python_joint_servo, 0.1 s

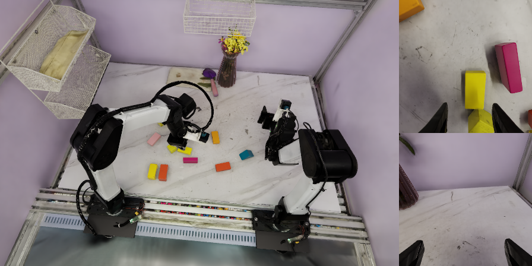R joints 4 103 26 67 10 2, 427 -292 109, 98 -9 -18, -9 -100 -1, 91. L joints -35 104 72 -53 10 66, 262 76 57, -3 -21 -98, -98 20 -1, 43. Camera -129 -6 832, 50 3 -87, 9 -100 2
right.servo_j([0.068, 1.794, 0.450, 1.169, 0.166, 0.044])
right.gripper.move(0.091)
left.servo_j([-0.617, 1.821, 1.253, -0.925, 0.183, 1.158])
left.gripper.move(0.043)

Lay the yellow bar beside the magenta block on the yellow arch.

left.servo_j([-0.634, 1.870, 1.160, -0.792, 0.179, 1.136])
